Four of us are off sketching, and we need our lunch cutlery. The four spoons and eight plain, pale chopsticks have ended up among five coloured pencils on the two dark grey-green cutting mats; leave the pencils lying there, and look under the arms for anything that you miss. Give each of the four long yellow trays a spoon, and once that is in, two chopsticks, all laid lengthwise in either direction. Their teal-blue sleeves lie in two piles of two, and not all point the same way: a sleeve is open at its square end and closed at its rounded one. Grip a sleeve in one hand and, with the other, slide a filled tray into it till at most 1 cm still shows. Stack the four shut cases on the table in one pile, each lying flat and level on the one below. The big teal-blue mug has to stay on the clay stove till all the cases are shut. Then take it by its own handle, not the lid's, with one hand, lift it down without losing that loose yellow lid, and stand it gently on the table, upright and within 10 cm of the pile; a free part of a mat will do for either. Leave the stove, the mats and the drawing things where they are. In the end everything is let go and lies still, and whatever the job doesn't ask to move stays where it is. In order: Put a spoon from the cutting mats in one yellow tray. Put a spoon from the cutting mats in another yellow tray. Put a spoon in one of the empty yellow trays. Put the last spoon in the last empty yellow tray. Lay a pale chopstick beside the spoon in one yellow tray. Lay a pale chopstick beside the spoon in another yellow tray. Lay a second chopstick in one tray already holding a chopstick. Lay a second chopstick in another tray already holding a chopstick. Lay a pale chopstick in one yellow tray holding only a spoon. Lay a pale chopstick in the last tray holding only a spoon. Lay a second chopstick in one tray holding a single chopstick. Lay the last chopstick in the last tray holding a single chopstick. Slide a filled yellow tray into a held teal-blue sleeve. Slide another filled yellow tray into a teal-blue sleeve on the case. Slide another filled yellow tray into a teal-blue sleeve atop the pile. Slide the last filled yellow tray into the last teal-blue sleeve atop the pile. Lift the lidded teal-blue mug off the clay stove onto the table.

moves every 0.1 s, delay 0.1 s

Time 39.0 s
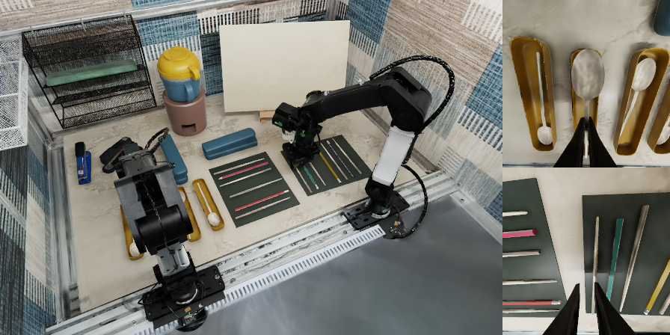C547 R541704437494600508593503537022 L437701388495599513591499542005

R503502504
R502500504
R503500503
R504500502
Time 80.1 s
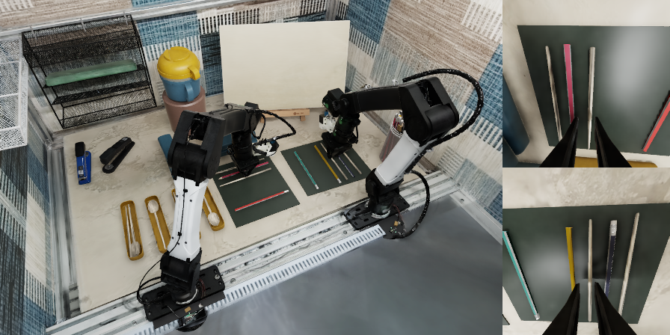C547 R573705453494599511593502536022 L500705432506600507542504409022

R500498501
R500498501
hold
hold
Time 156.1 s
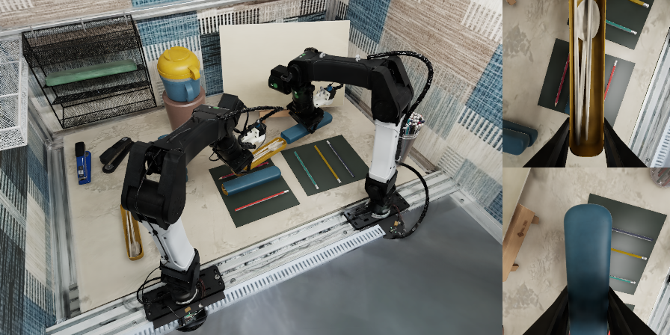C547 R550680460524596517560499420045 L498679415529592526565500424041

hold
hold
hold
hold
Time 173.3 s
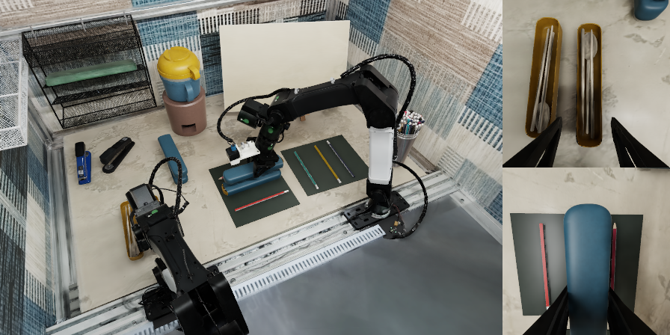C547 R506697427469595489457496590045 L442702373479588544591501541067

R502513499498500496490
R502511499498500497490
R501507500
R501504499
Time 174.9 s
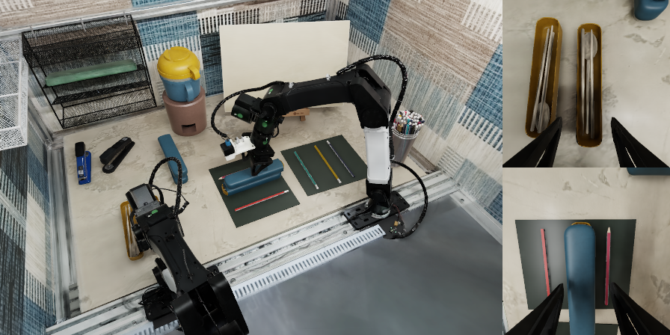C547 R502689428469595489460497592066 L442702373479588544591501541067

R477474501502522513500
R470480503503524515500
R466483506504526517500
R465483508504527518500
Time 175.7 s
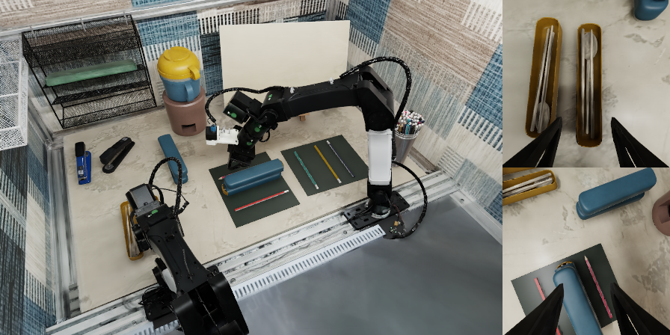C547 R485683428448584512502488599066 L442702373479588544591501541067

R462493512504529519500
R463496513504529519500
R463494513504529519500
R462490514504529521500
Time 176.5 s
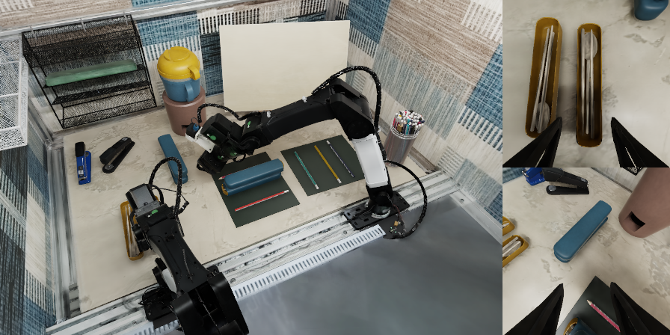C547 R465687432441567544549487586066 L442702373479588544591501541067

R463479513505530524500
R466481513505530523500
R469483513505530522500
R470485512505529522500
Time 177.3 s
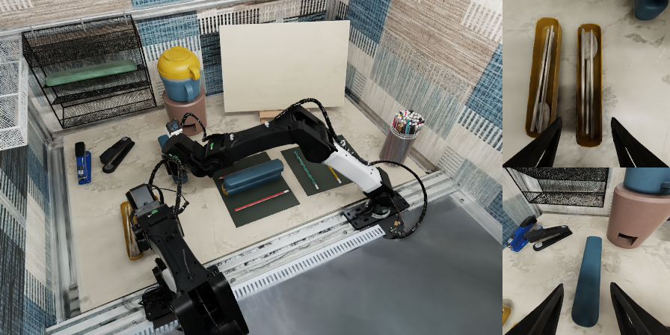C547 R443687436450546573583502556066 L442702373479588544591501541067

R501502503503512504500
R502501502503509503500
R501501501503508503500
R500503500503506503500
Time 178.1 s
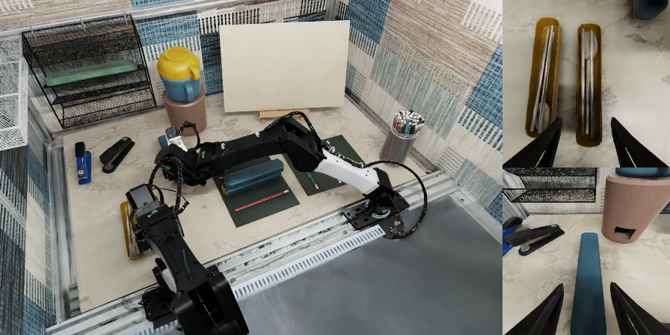C547 R442693438456545578588501548066 L442702373479588544591501541067

R501494498502504503500
R501493498502504504500
R501494499502504504500
R501494499503504503500
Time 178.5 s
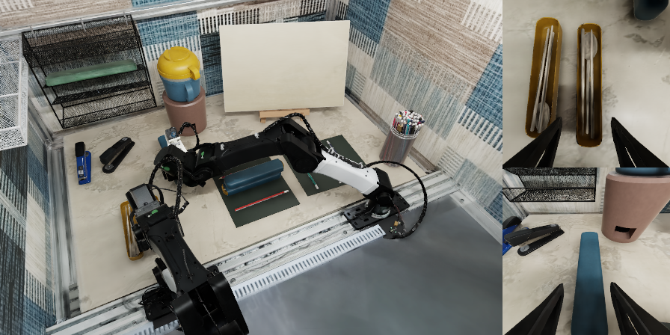C547 R443692438457545578588502548066 L442702373479588544591501541067

R500495499502503503500
R500496499502502502500
R500497500
R500498501
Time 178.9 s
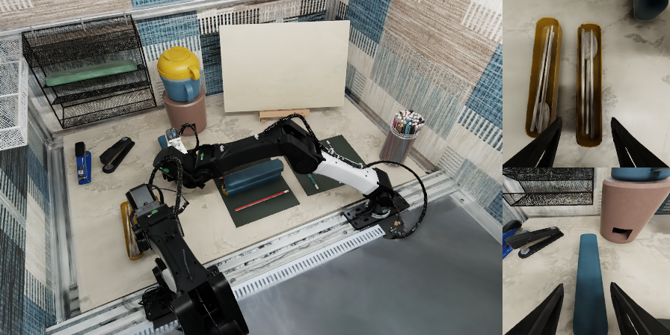C547 R443691437458542580589502546066 L442702373479588544591501541067

hold
hold
hold
hold
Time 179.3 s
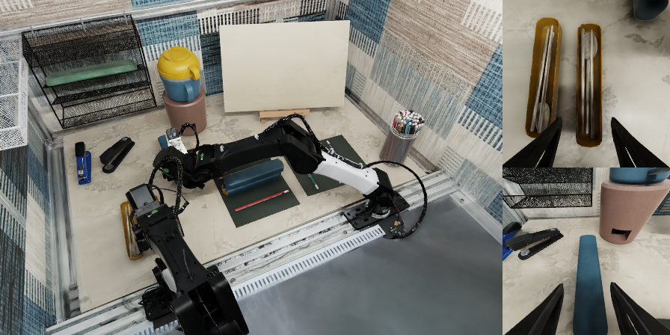C547 R443691437458542581589502545066 L442702373479588544591501541067

hold
R500507500499500499500 L501505499498500499500
R500514500499499497500 L502509497497500498500
R500513500 L502509497497500498500
R501515500499499497500 L502511496496499498500
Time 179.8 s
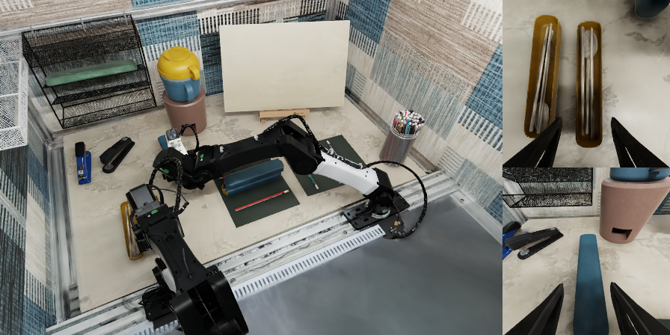C547 R443693437459542581589501545066 L442703373480589542591501541067

R501513501498499497500 L502510497497500498500
R501513501498499497500 L502511497496499498500
R501512501498499497500 L501508498497499498500
R501512501498499497500 L501507499
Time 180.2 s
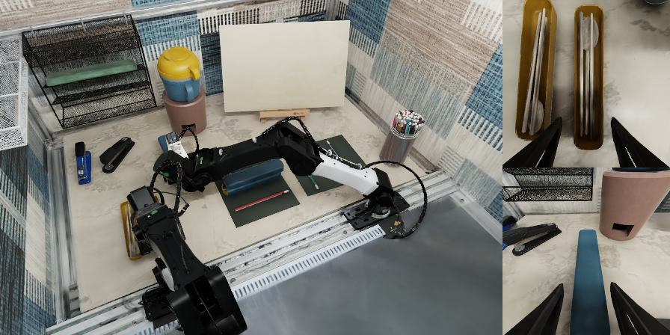C547 R443696437459543581589500545066 L443706372483590539591500541067

R501511501498498497500 L500507498498499499500
R501512501498498497500 L501509497
R501513501498498496500 L502509497497499499500
R501513501498498496500 L501507498497499499500
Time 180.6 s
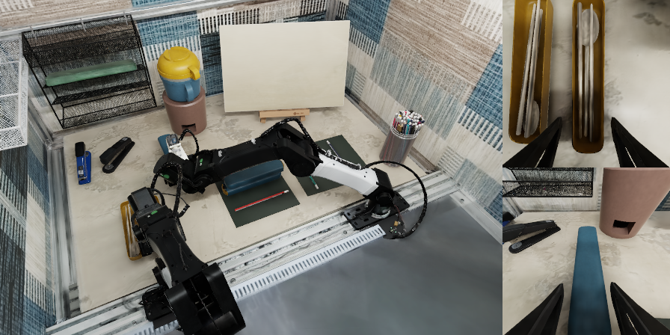C547 R443697437460543581589499545066 L443708371483591538591500541067

R501513501498498496500 L500505498
R501509501498498497500 L499503499
R500506501498498498500 L499502499
R500505501498498498500 L499502498
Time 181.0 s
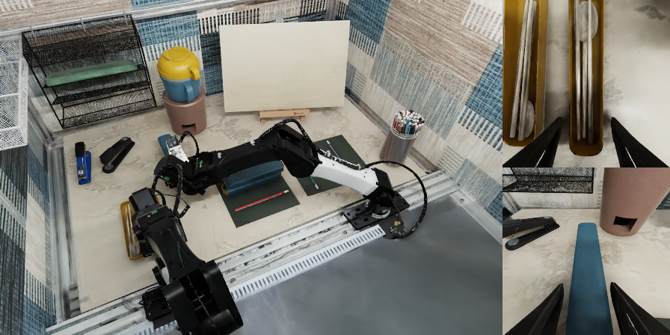C547 R443699437460544580589498545066 L444708372484591538591499541067

R500505501498498498500 L499502498
R501505502 L500502498
R501504501 L500502498
R502503501
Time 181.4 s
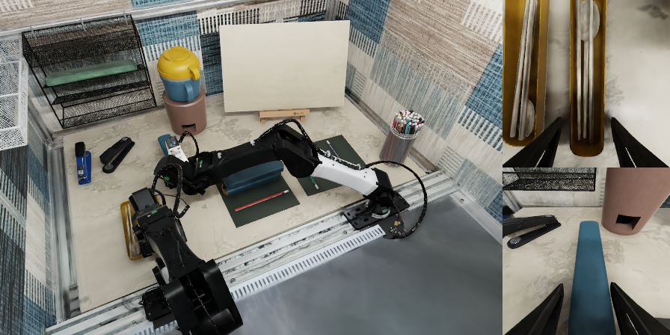C547 R443700436459545579588499547066 L444709371484592537591499541067

R502502500
R502502501
R502500501
R502500501
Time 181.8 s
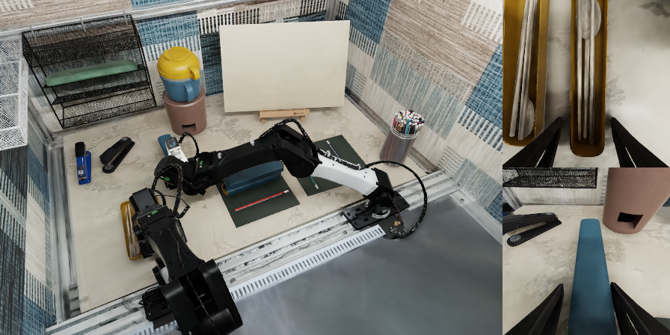C547 R443701436458546578588498548066 L443709371484592536591500542067

hold
R500497501
R500496501
R500496501
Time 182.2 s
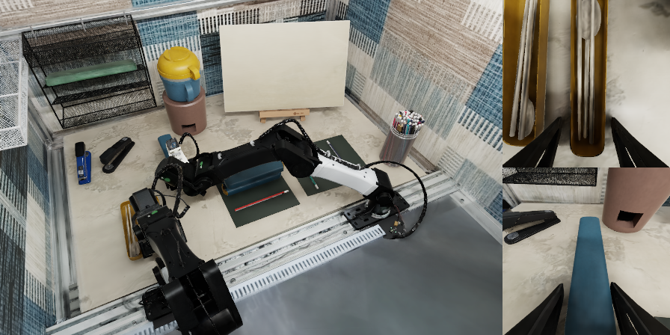C547 R443702436459547579588497547066 L443709371484592536591500542067

R500496501
R500496501
R500496500
R499496500
R499496500
R499496500
R499496500
R499496500
R499496500
R499496500500501501460 L500500500500500500460
R499496500500501501460 L500500500500500500460
R499496500500501501460 L500500500500500500460
R499498500500500501460 L500500500500500500460
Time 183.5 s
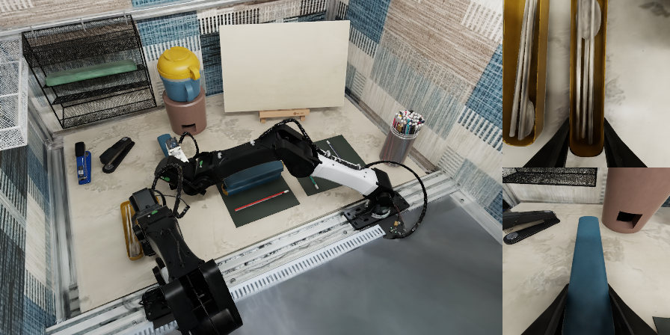C547 R443701436459547579588497547047 L443709371484592536591500542041

R500500500500500501460 L500500500500500500460
R500500500500500501460 L500500500500500500460
R499484501500501504490 L500486500
R499468501500501507490 L500472500
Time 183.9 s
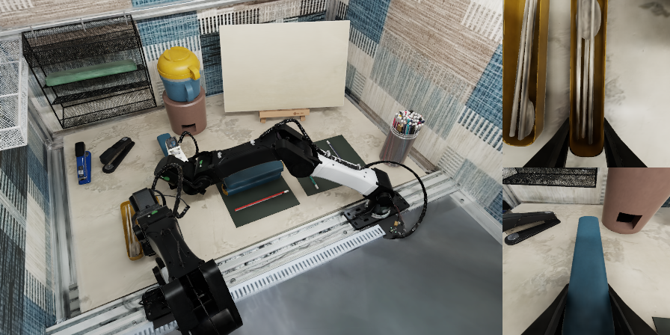C547 R443701436459547579588497547047 L444709371484592536591500542041

R501452501500499509490 L498458501500503500490
R504437501500497512490 L496448504501505501490
R508439501501494512490 L493455504501511501490
R510448500500491511490 L494465503500517499490
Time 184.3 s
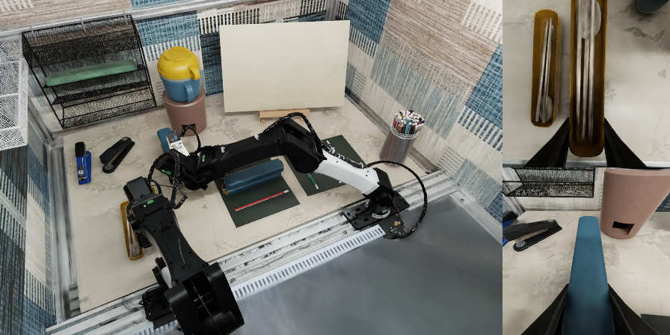C547 R445689436456544578588502548047 L442695372483591537592501540041

R512466499500488507490 L494475503499522498490
R513480498500486504490 L495476507500527499490
R515486497501483503490 L494475511502530500490
R516486496501481503490 L493475513504531500490
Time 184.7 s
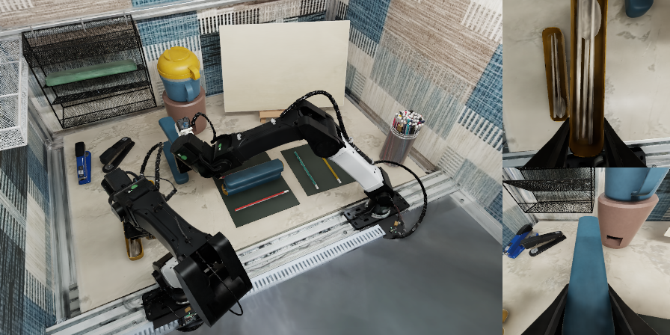C547 R452683437449543574583504555047 L439690371490593535596500527041

R519482495501479504490 L492476513505531500490
R519477494501477505490 L493477513505531500490
R522476493501474506490 L494478514505530500490
R524477492501472505490 L495477515506530501490
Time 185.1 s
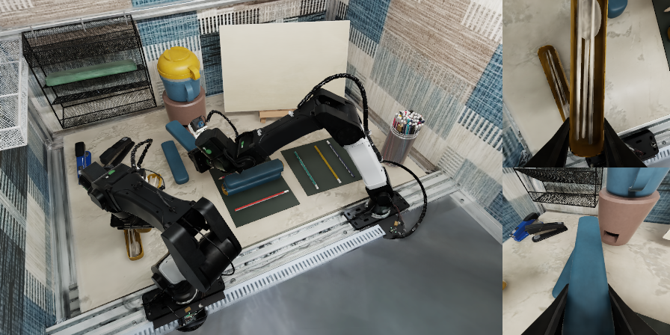C547 R464683437437545563571502570047 L434685374502594534600498498041

R527479490502470505490 L495479516506529500490
R529480488502469504490 L495480517505528499490
R530481486502467504490 L496482518505528499490
R530482484502466504490 L497483519505527498490
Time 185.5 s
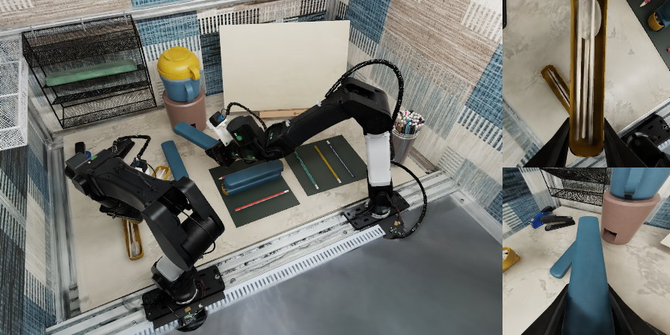C547 R477680438425547546553502585047 L430681378510594534596500472041

R531483484502465504490 L499484522505527498490
R532485482503465503490 L500485524505527497490
R534487480503464503490 L502486527505527497490
R536490477503464502490 L503488528504527497490
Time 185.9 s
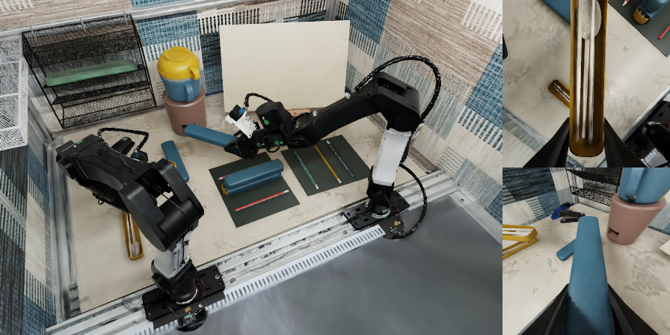C547 R490676439415545526530502595047 L427678384518593531586500450041

R539497476502463500490 L505489529504526497490
R540503474502463499490 L505490530503526496490
R538510473501465498490 L505491530503525496490
R536516472500468498490 L505491530503525495490
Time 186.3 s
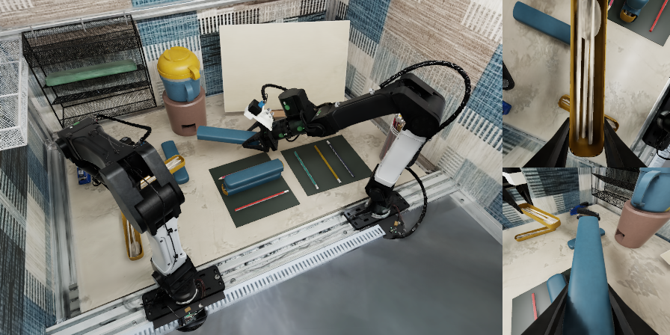C547 R502674439411545505505499600047 L425677394524594526571501429041

R533520472499471499490 L506492529502525495490
R531521473499473500490 L506492528502525495490
R521514476499479501490 L510494528501524495490
R511506478498484502490 L513496526501522494490
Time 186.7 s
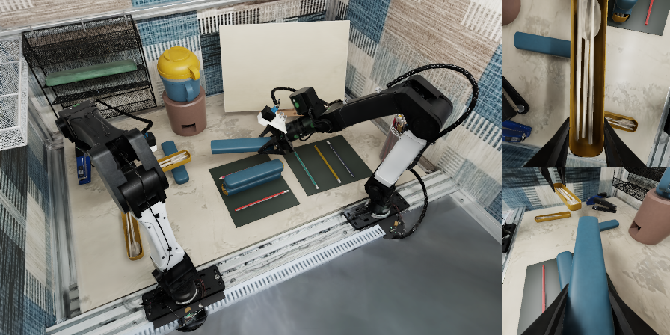C547 R512680437413548489487499599047 L424676405529593520552502414041

R505501480498488503490 L513497516500516494490
R503500483498491502490 L516500511499511494490
R503501485497492502490 L518501507499507494490
R503501486497493502490 L519502509499506495490
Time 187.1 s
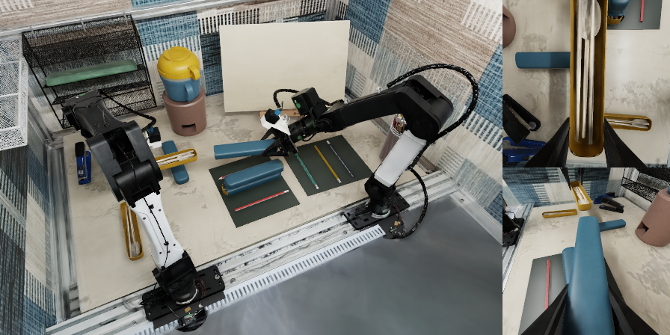C547 R512680435413548485482498598047 L427677411533593516540502408041

R503500489497494502490 L515501507500505495490
R502500491498496501490 L512502506500502495490
R500499495 L510502506500501496490
R500499498 L511503506500500495490
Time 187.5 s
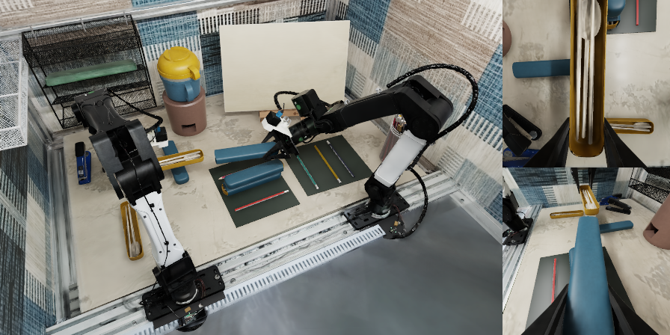C547 R513681432414546480477500597047 L430678412533593515535502407041

L513504505499500495490
L513505504499499495490
L513506503499499495490
L511505502499499495490
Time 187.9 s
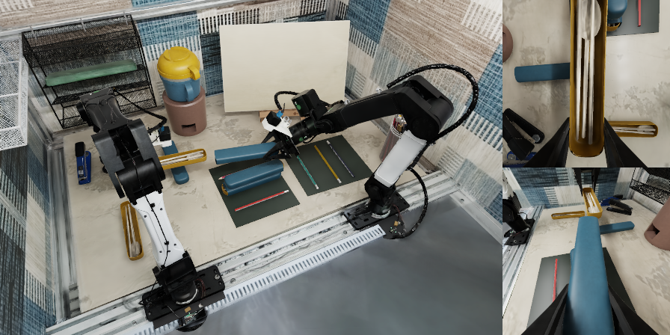C547 R513680432414546479476500597047 L432679414533593514534502406041

L508502501499498495490
L506500500499498495490
L506500500499499495490
L506499499499499495490
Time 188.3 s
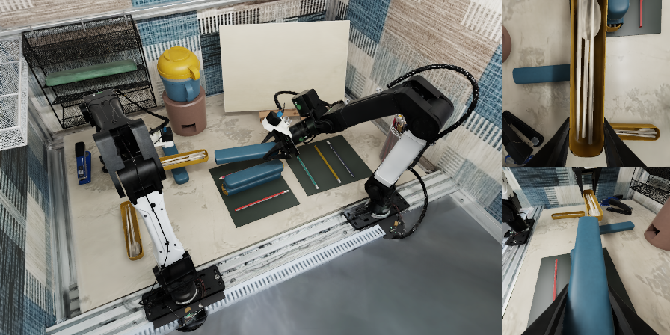C547 R513680432414546479476500597047 L432679415533593515535502406041

L506499499499499495490
L506499499499499495490
L506500499499499495490
L504500499499499496490
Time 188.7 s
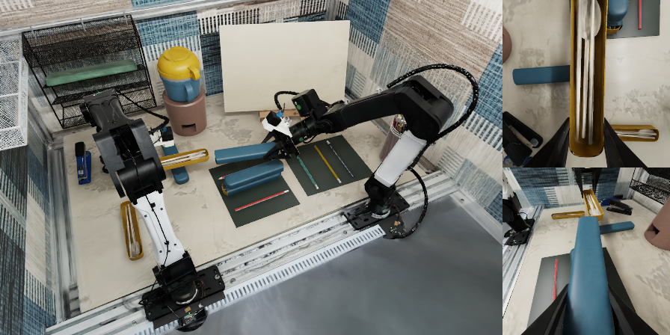C547 R513680432414546479476500597047 L433679415535592515535501406041

L503499499
hold
hold
hold
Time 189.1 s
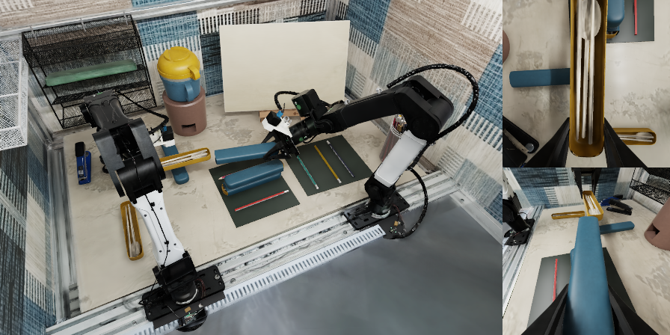C547 R513680432414546479476500597047 L434680414538592514536499407041

hold
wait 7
L499500501500502501490
L498500501500504500490
L498501500500506500490
